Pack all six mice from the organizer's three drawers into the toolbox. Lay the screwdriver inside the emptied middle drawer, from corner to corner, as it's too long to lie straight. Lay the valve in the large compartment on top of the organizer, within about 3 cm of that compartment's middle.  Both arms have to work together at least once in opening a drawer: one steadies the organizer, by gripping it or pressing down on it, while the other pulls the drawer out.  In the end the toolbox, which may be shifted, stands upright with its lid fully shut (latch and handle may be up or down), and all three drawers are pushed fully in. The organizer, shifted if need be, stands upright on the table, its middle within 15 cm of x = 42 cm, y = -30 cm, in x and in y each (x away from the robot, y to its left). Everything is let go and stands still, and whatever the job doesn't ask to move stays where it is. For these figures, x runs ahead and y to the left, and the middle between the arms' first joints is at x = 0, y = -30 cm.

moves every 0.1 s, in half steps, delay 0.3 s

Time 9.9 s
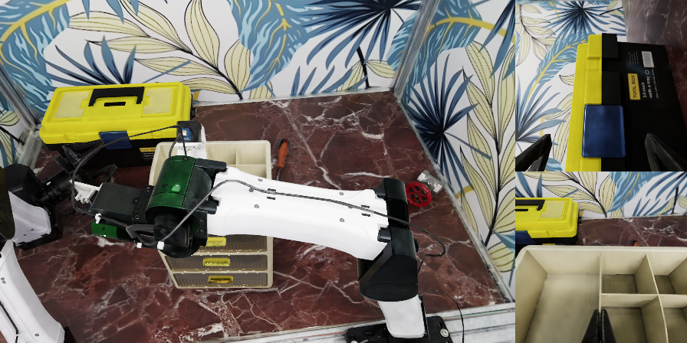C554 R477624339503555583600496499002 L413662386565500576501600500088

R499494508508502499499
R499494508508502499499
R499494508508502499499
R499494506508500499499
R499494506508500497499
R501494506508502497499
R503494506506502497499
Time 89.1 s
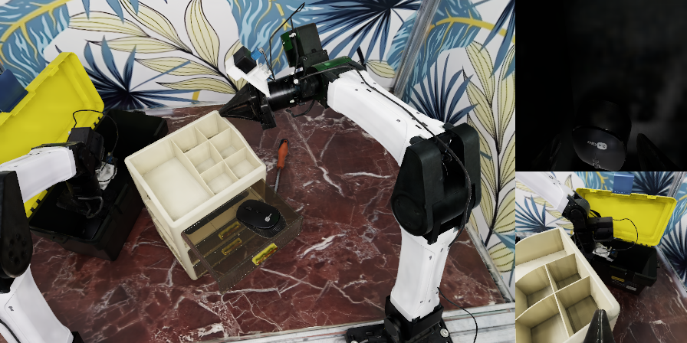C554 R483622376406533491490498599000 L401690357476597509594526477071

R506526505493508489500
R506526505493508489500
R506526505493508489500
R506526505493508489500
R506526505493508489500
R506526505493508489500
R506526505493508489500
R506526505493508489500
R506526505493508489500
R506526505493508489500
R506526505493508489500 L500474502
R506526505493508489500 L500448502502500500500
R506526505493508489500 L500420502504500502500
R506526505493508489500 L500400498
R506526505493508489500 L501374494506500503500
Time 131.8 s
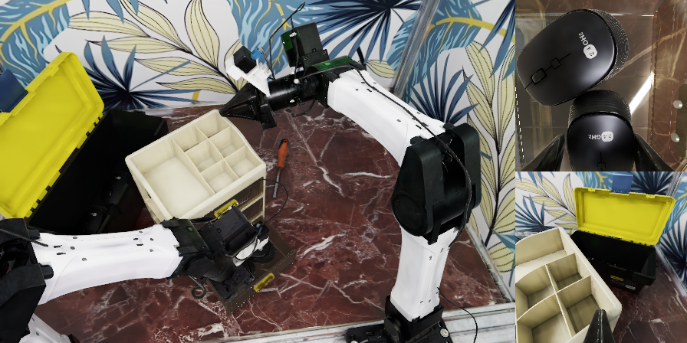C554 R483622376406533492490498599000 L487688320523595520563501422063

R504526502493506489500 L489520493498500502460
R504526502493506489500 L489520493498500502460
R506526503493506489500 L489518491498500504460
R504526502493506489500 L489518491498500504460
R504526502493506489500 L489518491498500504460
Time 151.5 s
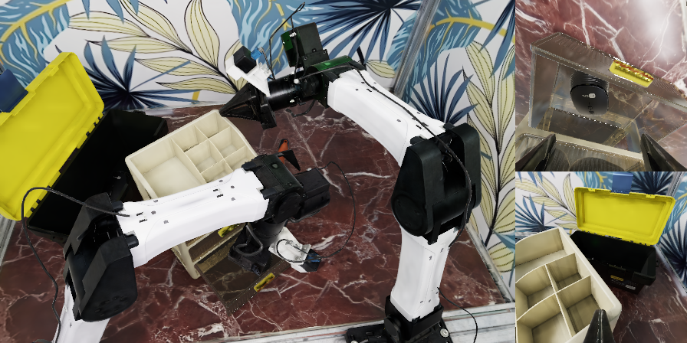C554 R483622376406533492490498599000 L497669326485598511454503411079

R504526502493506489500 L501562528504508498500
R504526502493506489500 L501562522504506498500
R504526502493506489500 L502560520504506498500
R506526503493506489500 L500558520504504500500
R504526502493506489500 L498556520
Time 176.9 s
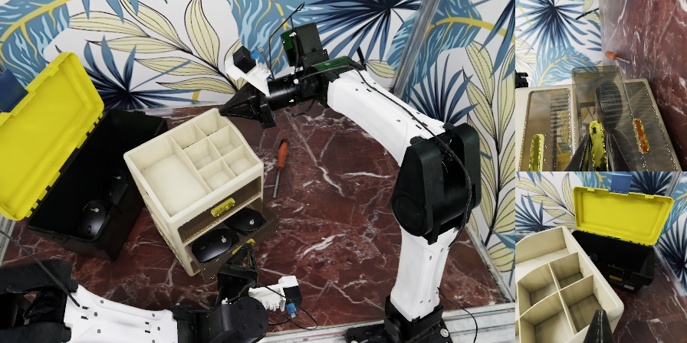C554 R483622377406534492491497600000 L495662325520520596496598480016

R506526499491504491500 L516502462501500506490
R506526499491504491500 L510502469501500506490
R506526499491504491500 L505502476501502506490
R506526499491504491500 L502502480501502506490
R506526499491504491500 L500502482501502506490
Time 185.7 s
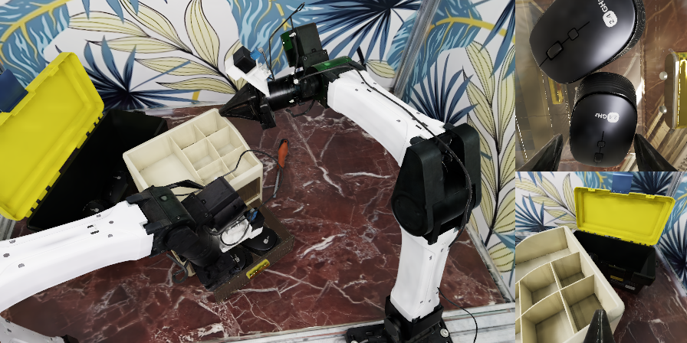C554 R483622376406533492490497599000 L482669317521597514552501415066

R506526503493506489500 L491522491495502507500
R506526503493506489500 L489522491495502507500
R506526503493506491500 L487522490495502507500
R506526503493506491500 L487522490495502507460
R506526503493506489500 L487522490495502507460
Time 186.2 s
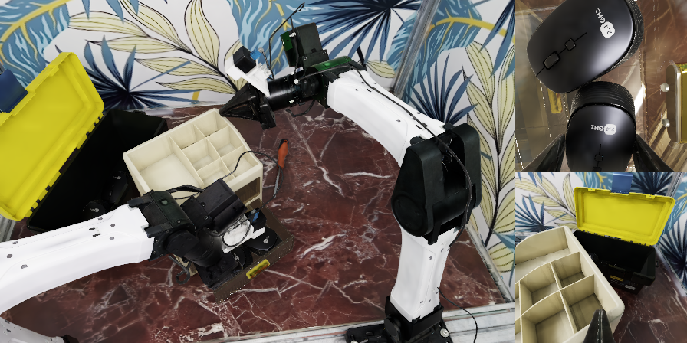C554 R483622376406533492490497599000 L484670318525596516551501414062

R506526503493506489500 L485520490495500509460
R506526503493506491500 L485520490495498509460
R506526503493506489500 L485520490495498509460
R506526503493506489500 L485520490495498509490
R506526503493506489500 L483520492495498509490
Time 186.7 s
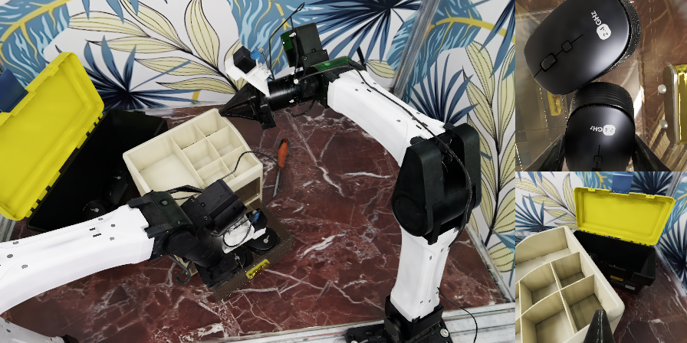C554 R483622376406533492490497599000 L484670319525595516550501413059

R506526503493506491500 L483520492495498509490
R506526503493506489500 L483520492495498509490
R506526503493506489500 L485520490495498509490
R506526503493506489500 L485520490495498509490
R506526503493506491500 L483520492495498509490
R506526503493506489500 L483520492495498509490
R506526503493506489500 L483520492495498509490
R506526503493506489500 L485520490495498509490
R506526503493506489500 L483520490495498509490
R506526503493506489500 L483520490495498509490
R506526503493506491500 L483520492493498509490
R506526503493506491500 L485508490495498509490
R506526503493506489500 L487496488495498509490
R506526503493506489500 L489480487497496512490
R506526503493506489500 L491464489499494512490
R506526503493506489500 L493440491502494514490
R506526503493506489500 L495422493507492513490
R506526503493506491500 L498402498513488514490
R506526503493506489500 L492394501518484518490
R506526503493506489500 L482382500517486512490
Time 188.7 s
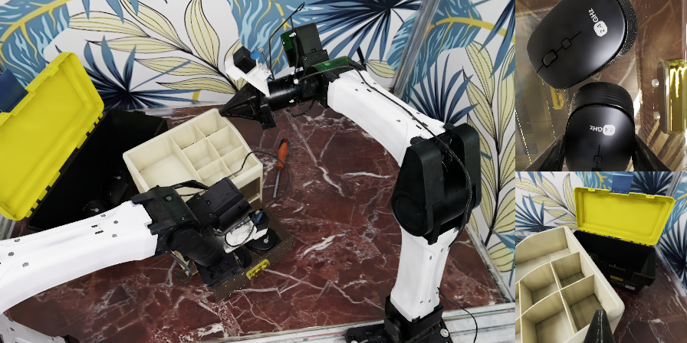C554 R483622376406533492490497599000 L484667318520597515548504413059

R506526503493506489500 L474372497516488504490
R506526503493506489500 L460364499513488495490
R506526503493506491500 L451354502511488489490
R506526503493506489500 L431352518514480485490
R506526503493506489500 L414354534516474484490
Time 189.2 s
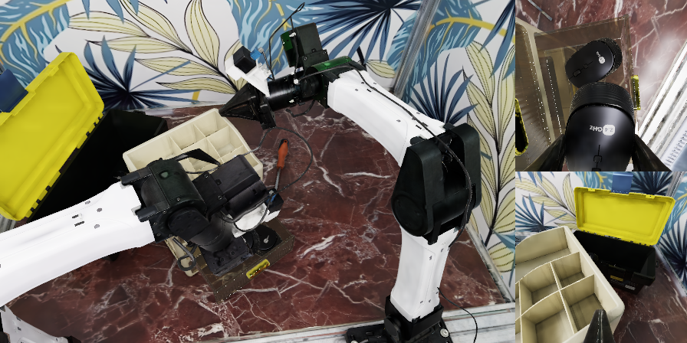C554 R483622376406533492490497599000 L487647318518595524549513414059

R506526503493506489500 L389370556516464486490
R506526503493506491500 L379386569517460488490
R506526503493506491500 L372410580515454492490
R506526503493506489500 L374426584515454494490
R506526503493506489500 L375446588512454497490
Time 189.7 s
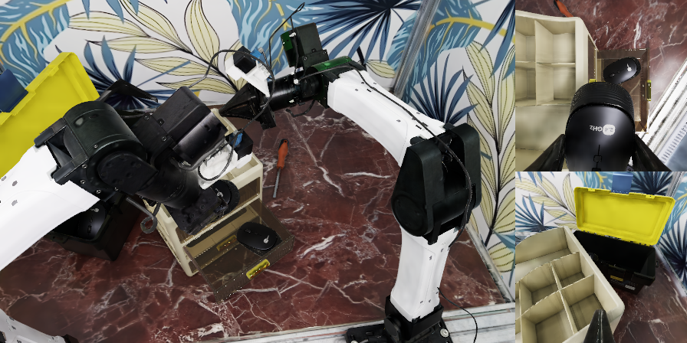C554 R483622376406533492490497599000 L477623328523591536562515423059

R506526503493506491500 L382464595510456501490
R506526503493506491500 L388484600506458503490
R506526503493506489500 L392494600504460502490
R506526503493506489500 L396508599502464502490
R506526503493506489500 L400516599502468500490
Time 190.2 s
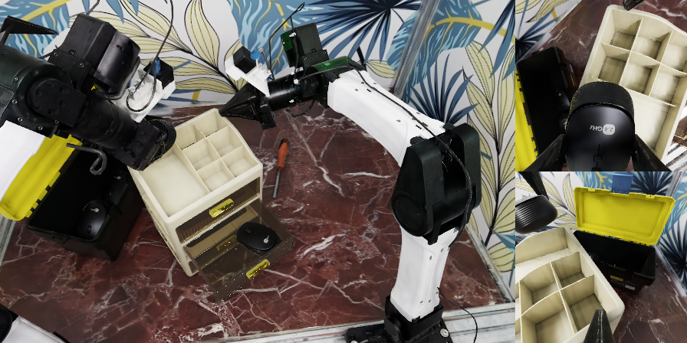C554 R483622376406533492490497599000 L451613349510587548583519448059

R506526503493506489500 L408532598502472498490
R506526503493506491500 L414544601502476498490
R506526503493506489500 L422556600500480496490
R506526503493506489500 L426564598496482496490
R506526503493506489500 L437564589493486495490
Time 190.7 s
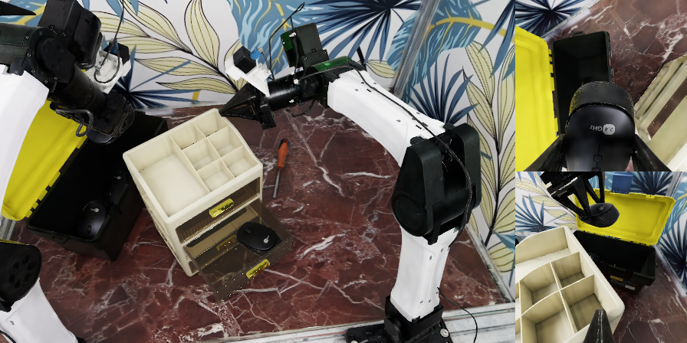C554 R483622376406533492490497599000 L428623369494590543593521469059

R506526503493506489500 L447560578491488495490
R506526503493506489500 L466544552491492495490
R506524503493506491500 L479532526489494495490
R506526503493506489500 L492506501493496495490
R506526503493506489500 L499486492496496496490
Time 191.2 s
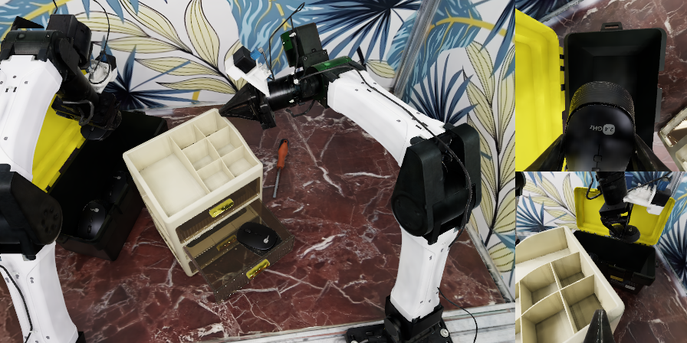C554 R483622376406533492490497599000 L413643388491594532596517477059

R506526503493506491500 L499476488
R506526503493506491500 L499476490
R506526503493506489500 L499482490
R506526503493506489500 L499484492
R506526503493506489500 L499484494
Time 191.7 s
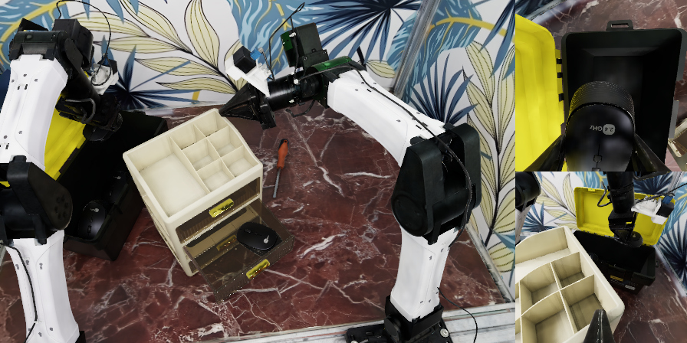C554 R483622376406533492490497599000 L412647391492596528596515476059

R506526503493506491500 L498488496
R506526503493506489500
R506526503493506489500
R506526503493506489500
R506526503493506489500
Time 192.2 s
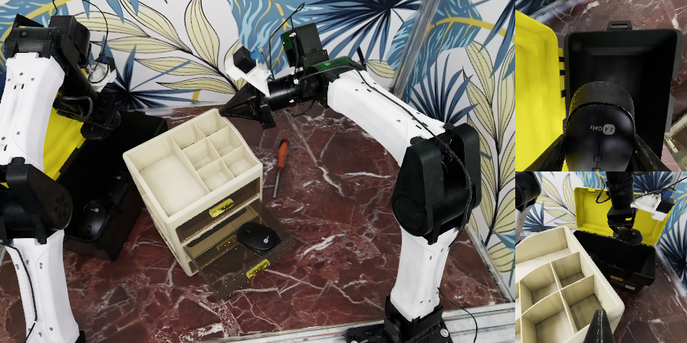C554 R483622376406533492490497599000 L412645390492596528596514477059

R506526503493506489500
R506526503493506491500 L504524502500500498490
R506526503493506491500 L506550505499502494490
R506526503493506489500 L509578509501504490490
R506526503493506489500 L512578521509504489490
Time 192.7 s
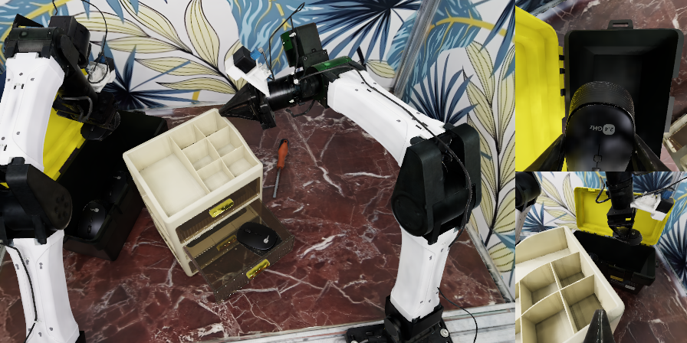C554 R483622376406533492490497599000 L412646389492596527597514478059

R506526503493506491500 L509568529515504490490
R506526503493506491500 L508558535519504492490
R506526503493506489500 L504544535519504494490
R506526503493506489500 L503536530517506496490
R506526503493506489500 L501528528517506496490
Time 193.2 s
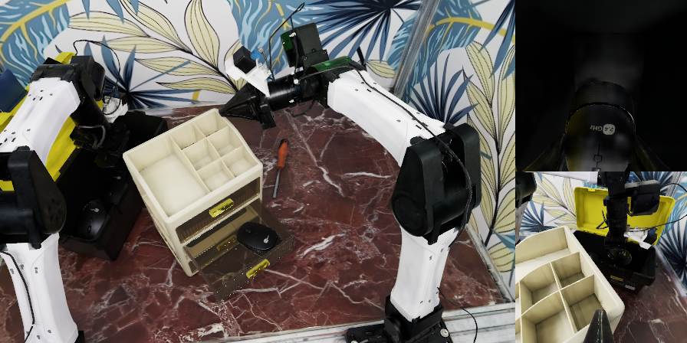C554 R483622376406533492490497599000 L413669386498599515597505477059

R506526503493506489500 L501532524512506497490
R506526503493506489500 L502534518510506497490
R506526503493506489500 L502532518508506499490
R506526503493506489500 L502524514506506499490
R506526503493506491500 L500514514506504499490
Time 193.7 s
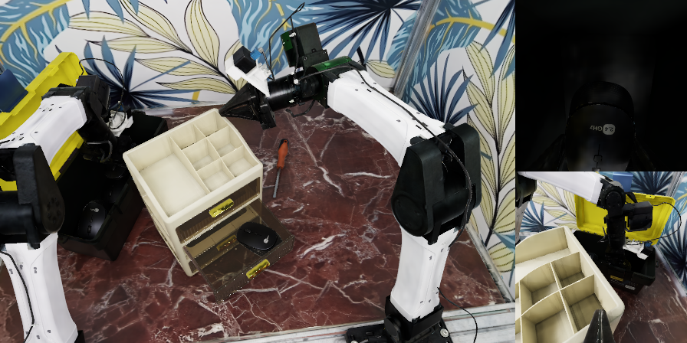C554 R483622376406533492490497599000 L413680388501598518597503477059

R506526503493506489500 L501510510504504500514
R506526503493506489500 L501510506502504500514
R506526503493506489500 L502510504502504500513
R506526503493506491500 L502510502
R506526503493506491500 L502510500
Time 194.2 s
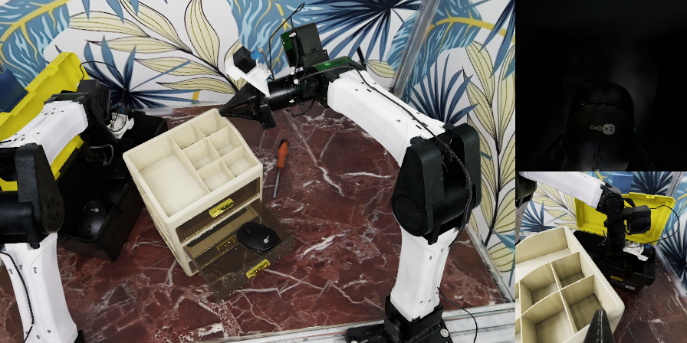C554 R483622376406533492490497599000 L413682390502598521597503477066

R506526503493506489500 L502506500
R506526503493506489500
R506526503493506489500
R506526503493506491500
R506526503493506489500
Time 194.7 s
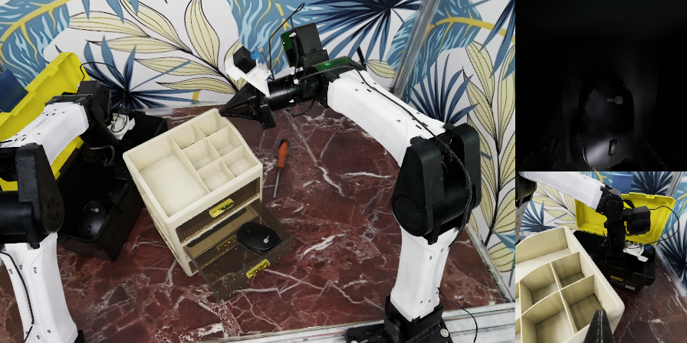C554 R483622376406533492490497599000 L414683390502597522597503476072

R506526503493506489500
R506526503493506489500
R506526503493506489500
R506526503493506489500
R506526503493506489500
R506526503493506489500
R506526503493506489500
R506526503493506491500
R506526503493506489500
R506526503493506489500
R506526503493506489500
R506526503493506491500 L500474500
R506526503493506489500 L500448500502500502500
R506526503493506489500 L500416502
R506526503493506489500 L500394504507498505500
R506526503493506489500 L498366500509498507500
R506526503493506489500 L497352492511496509500
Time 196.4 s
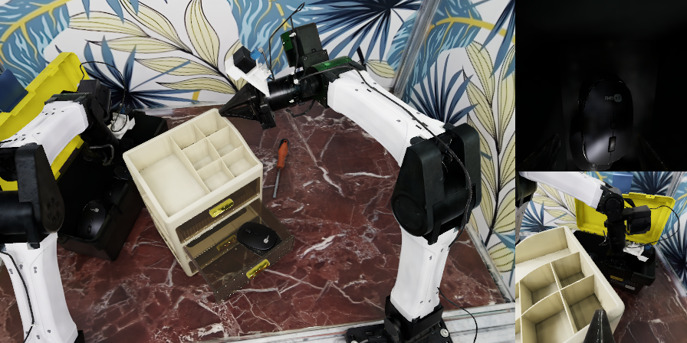C554 R483622376406533492490497599000 L414681390502598521597503475072

R506526503493506489500 L499336488513496512500
R506526503493506491500 L500336482513496514500
R506526503493506491500 L517340460515508514500
R506526503493506489500 L533352439514518516500
R506526503493506489500 L556368414512530517500
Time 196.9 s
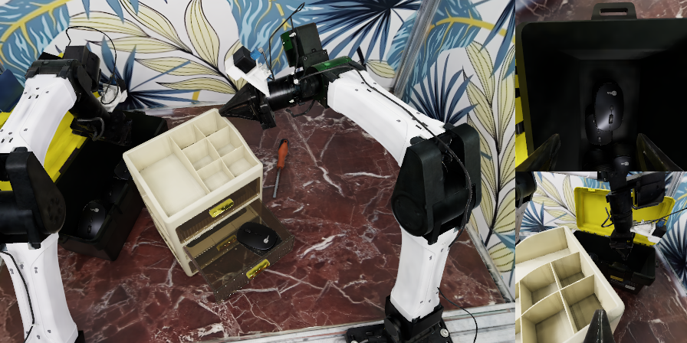C554 R483622376406533492490497599000 L414656394500595530597508475072

R506526503493506489500 L571354407518538518500
R506526503493506489500 L579350404524546517500
R506526503493506489500 L582362399524548517500
R506526503493506489500 L578390402520548518500
R506526503493506491500 L575414406516548520500
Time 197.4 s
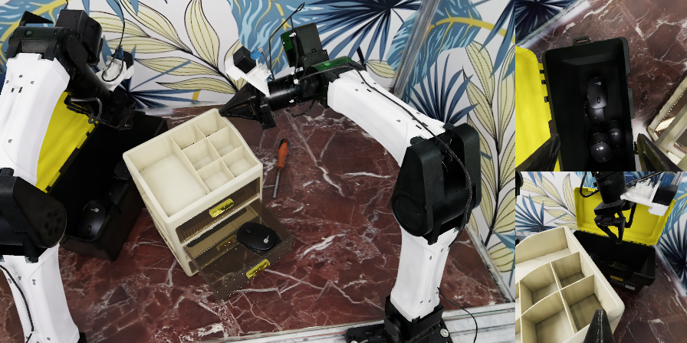C554 R483622376406533492490497599000 L425636384500593536591516461072

R506526503493506489500 L573438408514552522500
R506526503493506489500 L573452408514554522500
R506526503493506489500 L577460404515560524500
R506526503493506491500 L581462407517566526500
R506526503493506489500 L578472412517568526500
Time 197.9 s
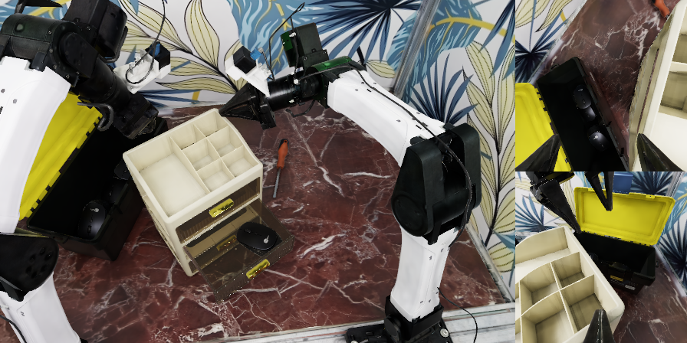C554 R483622376406533492490497599000 L445619368507589544570527434072

R506526503493506489500 L573482422517566528500
R506526503493506489500 L571500426515566530500
R506526503493506491500 L574506430516568532500
R506526503493506491500 L574518434516570532500
R506526503493506489500 L573522442519570530500
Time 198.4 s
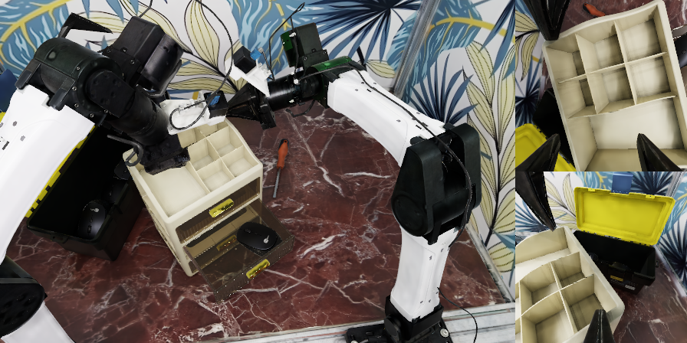C554 R483622376406533492490497599000 L466619350514590542528537411072

R506526503493506489500 L570536452519566528500
R506526503493506489500 L569546460519564528500
R506526503493506491500 L561556473517556526500
R506526503493506489500 L556564486515546524500
R506526503493506489500 L544578503512532521500
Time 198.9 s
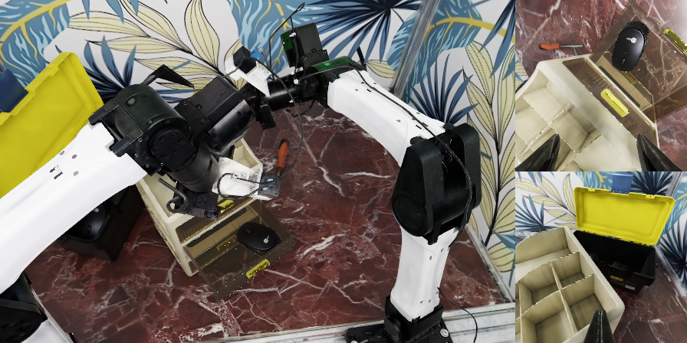C554 R483622376406533492490497599000 L483630335513593536475538411072

R506526503493506489500 L537586510508524519500
R506526503493506489500 L526570515507514513500
R506526503493506489500 L520552518505508507500
R506526503493506491500 L514520516508504501500
R506526503493506489500 L509500513508502499500
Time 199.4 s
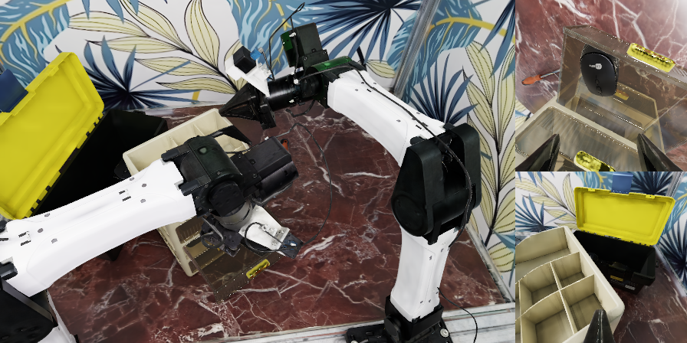C554 R483622376406533492490497599000 L492648330505594533446530421072

R506526503493506489500 L503488510508500499500
R506526503493506489500 L501488508508500499500
R506526503493506491500 L499488508506500499500
R506526503493506491500 L499488508506500499500
R506526503493506489500 L500490504
